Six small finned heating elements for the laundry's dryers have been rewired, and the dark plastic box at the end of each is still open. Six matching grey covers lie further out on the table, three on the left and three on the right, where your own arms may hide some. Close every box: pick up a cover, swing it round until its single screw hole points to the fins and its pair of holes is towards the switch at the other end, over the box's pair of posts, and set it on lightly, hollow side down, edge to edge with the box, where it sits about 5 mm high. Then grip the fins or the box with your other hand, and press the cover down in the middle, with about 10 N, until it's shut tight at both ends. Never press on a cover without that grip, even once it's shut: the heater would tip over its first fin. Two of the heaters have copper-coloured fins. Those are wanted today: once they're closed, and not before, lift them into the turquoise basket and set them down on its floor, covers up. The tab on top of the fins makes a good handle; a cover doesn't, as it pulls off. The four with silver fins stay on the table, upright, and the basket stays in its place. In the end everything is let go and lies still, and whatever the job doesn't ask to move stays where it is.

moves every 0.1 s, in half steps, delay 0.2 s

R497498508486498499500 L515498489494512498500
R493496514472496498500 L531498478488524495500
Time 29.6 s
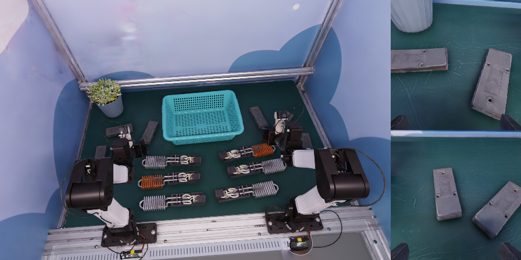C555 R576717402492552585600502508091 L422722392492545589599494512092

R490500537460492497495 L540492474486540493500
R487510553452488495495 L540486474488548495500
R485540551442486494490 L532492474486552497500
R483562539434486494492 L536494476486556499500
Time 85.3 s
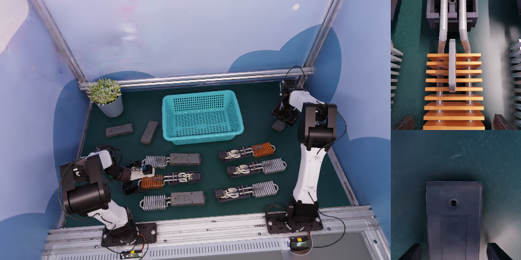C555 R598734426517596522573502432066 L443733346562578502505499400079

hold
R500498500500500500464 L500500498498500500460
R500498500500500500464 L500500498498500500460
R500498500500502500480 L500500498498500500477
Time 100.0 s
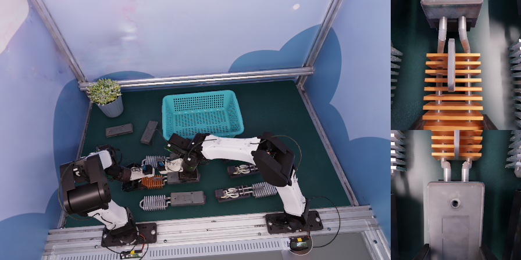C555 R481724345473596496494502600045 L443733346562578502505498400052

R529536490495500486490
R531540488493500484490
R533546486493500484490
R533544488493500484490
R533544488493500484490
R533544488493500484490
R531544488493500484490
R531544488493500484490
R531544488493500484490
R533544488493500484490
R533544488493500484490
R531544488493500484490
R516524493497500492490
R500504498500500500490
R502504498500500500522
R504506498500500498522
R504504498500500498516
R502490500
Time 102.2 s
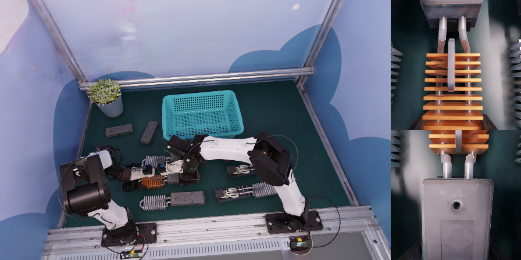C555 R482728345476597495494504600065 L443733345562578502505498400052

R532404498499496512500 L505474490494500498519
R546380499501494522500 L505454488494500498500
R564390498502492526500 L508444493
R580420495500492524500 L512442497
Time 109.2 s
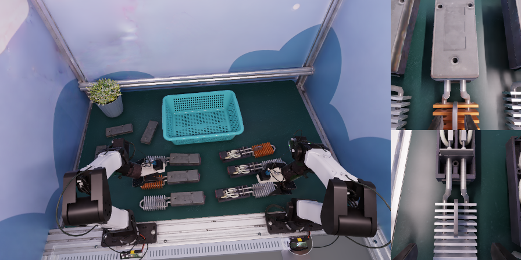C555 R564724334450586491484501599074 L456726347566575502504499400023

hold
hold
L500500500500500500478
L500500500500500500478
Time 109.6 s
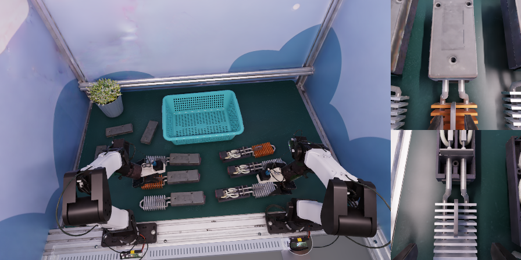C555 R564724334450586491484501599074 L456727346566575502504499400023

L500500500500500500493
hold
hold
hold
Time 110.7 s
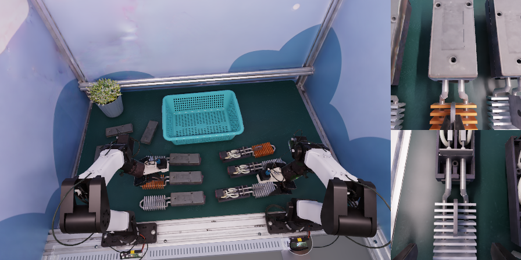C555 R564723334450586491484501599074 L460718344563578497502495400004

L562358564501484490497
L555382574501484490497
L549406577501486490497
L545422577503486490497
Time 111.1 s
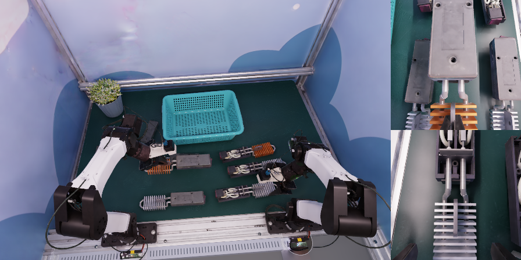C555 R564723334450586491484501599074 L468698352563578500505497400004

L534436556505490490497
L536436562509492491497
L542434571511494489497
L551430587513494489497
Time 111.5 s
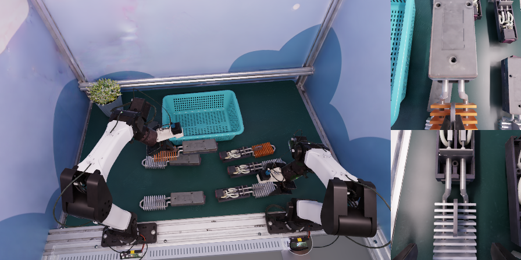C555 R564723334450586491484501599074 L473692361563578501510493401004

L542436571515494487497
L540440571515494487497
L541442577515494489497
L550442595517494487497
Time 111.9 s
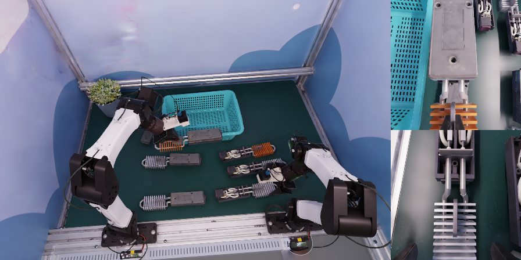C555 R564723334450586491484501599074 L479689371562578501513491401004

L541446575517496487497
L533452574517496487497
L529454582515496487497
L534454600517496487497
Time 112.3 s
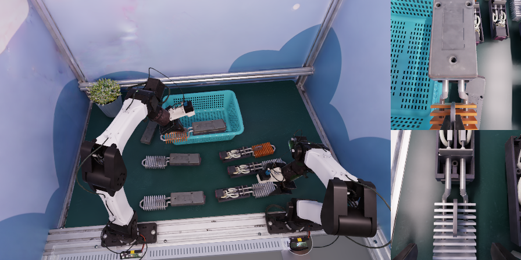C555 R564723334450586491484501599074 L483689381562579502516490402004

L527462606517496487497
L520466601515494489497
L514466597513494489497
L510466599515494489497
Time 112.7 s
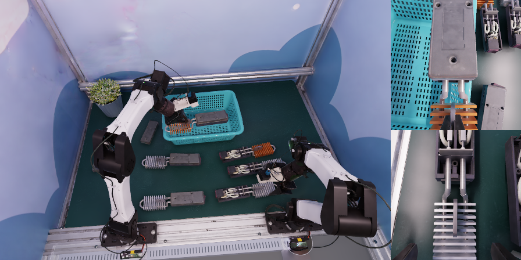C555 R564723334450586491484501599074 L487691394562579503518490402004

L504466594517494487497
L499464586517494489497
L497460572517494489497
L501452552517496489497
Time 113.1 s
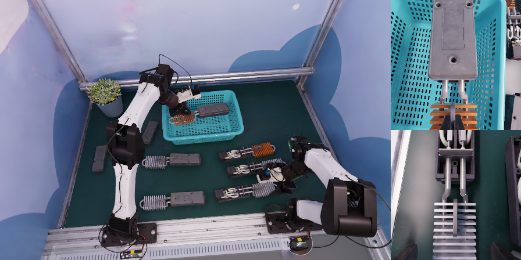C555 R564723334450586491484501599074 L489695408562579505520490403004

L501454540515498487497
L502456536515498487497
L501458540517498487497
L502458538517498487497
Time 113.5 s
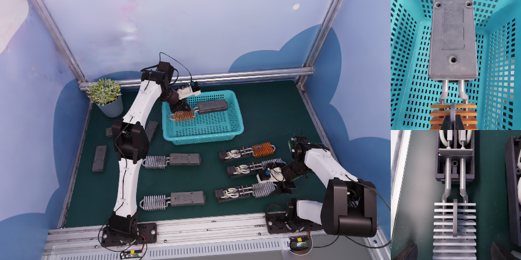C555 R564723334450586491484501599074 L489698414561579506522490403004

L502454538519498487497
L502452538519498487497
L502450538519500487497
L502450538519498487497
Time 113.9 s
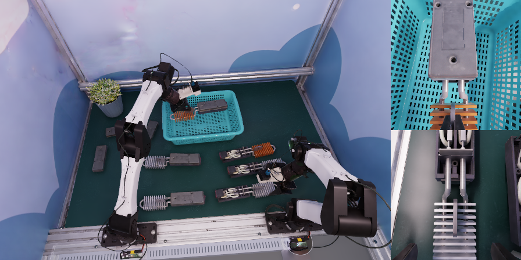C555 R564723334450586491484501599074 L489701417561579505522490403004

L500450532519500487497
L499448522517500487497
L501444522519500487497
L500442524519500487497
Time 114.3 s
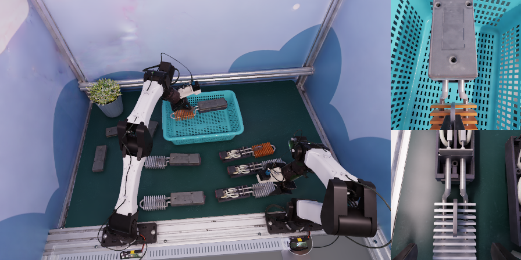C555 R564723334450586491484501599074 L489702419561579506522490403004

L500442524519500487497
L500442524519500487497
L503446520517500487497
L505460512513500489497
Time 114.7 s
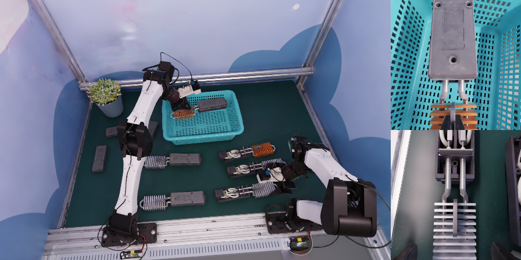C555 R564723334450586491484501599074 L488701420561579507523491403004

L510468507511502491497
L512472501508502493497
L508472497506502494497
L506472494506502496497
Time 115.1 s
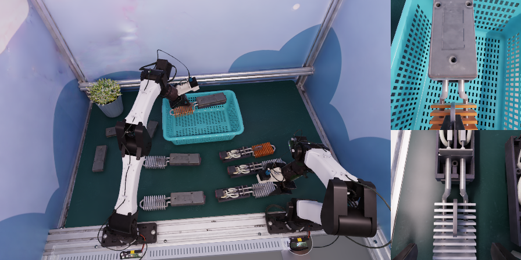C555 R564723334450586491484501599074 L488699422564576511523495403004

L504472496
L502480496
L502494498
L500504500
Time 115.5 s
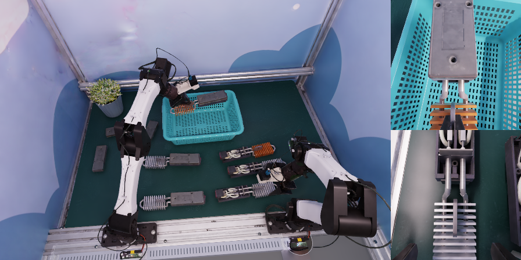C555 R564723334450586491484501599074 L488696422565575512523496403004

L500510500
L500510500
L503536516504500500497
L508560533510500499497
L510566539512500499497
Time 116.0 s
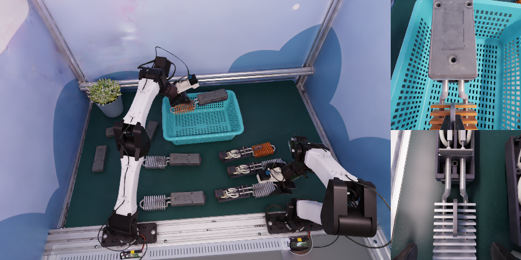C555 R564723334450586491484501599074 L489694422566574513522497403004

L510566537514500499497
L508562535514498499497
L506572526510498499497
L505550518508498499497
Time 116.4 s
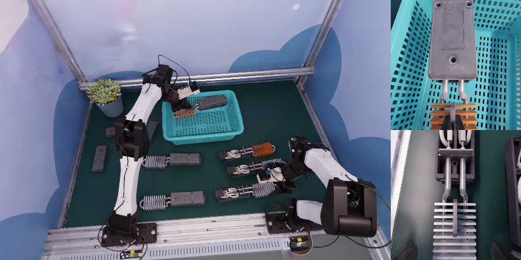C555 R564723334450586491484501599074 L489707425566574513522497403004

L503538516508500501497
L503532512506500500497
L501536508
L500544502500498502497
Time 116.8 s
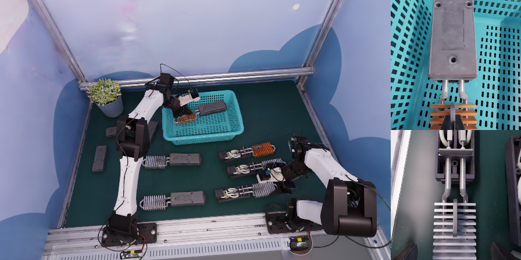C555 R564723334450586491484501599074 L489717425566574513522498403004

L500540500
L502526504
L502520506500500502497
L502522504
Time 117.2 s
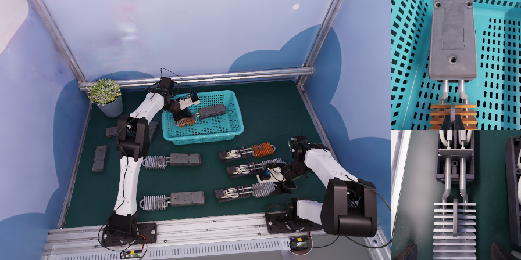C555 R564723334450586491484501599074 L489722425566574513522497403004

L502526502
L500532502
L500538500
L500538498
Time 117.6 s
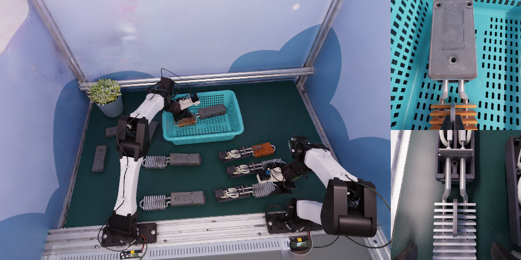C555 R564723334450586491484501599074 L489723425566574514522498403004

L500534498
L500528500
L500526500
L500524500
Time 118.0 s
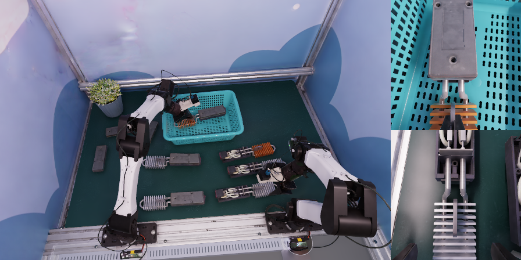C555 R564723334450586491484501599074 L489724425566574514522498403004

L500526500
L500524500
L500524500
L500522498
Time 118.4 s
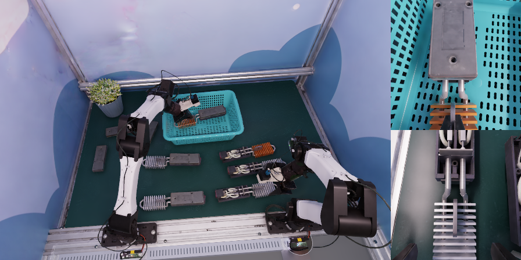C555 R564723334450586491484501599074 L489725425566574514522498403004

L500522498
L500520498
L500520498
L500524498
L500530498
L500530498
L500530498
L500530498
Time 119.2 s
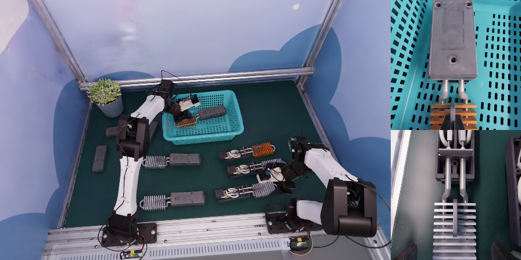C555 R564723334450586491484501599074 L489725425566574514522499403004

L500530498
L498530498
L498528496
L498528496
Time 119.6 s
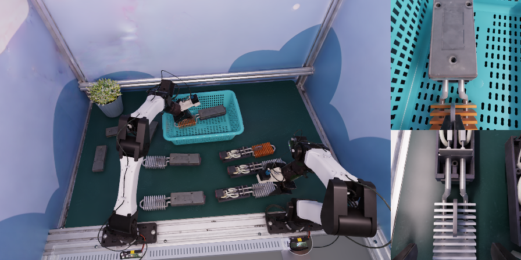C555 R564723334450586491484501599074 L490725425566574514523498403004

L498528496
L498528496
L498528496
L498528496
L498528496
L498528496
L498528496
L498528496
L498526496
L498526496496500504523
L498528496496500504523
L497526492494500504517
L491512487492500503500
L487504485492498505500
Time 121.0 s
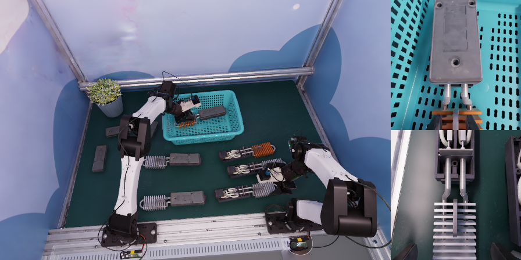C555 R564723334450586491484501599074 L491727427567573515523500403025

L487504485492498505500
L485480481490498505500
L483454477488498507500
L479412483491488509500
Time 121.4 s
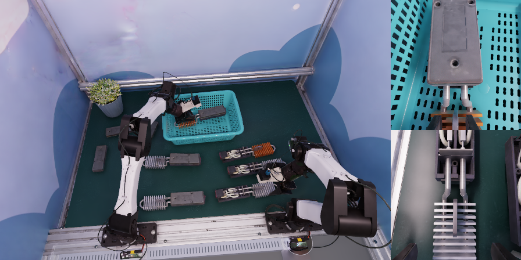C555 R564723334450586491484501599074 L491728427567573515522500402025

L476370492497476510500
L456340495507462508500
L462352502512468503500
L448348495514460503500
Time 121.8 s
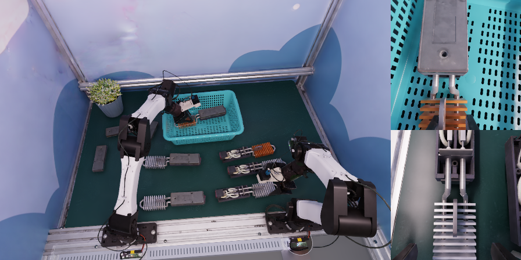C555 R564723334450586491484501599074 L489724423563577511526492404025

L435390488510460503507
L411426478504456504507
L401436482508454504500
L426440501512466503500
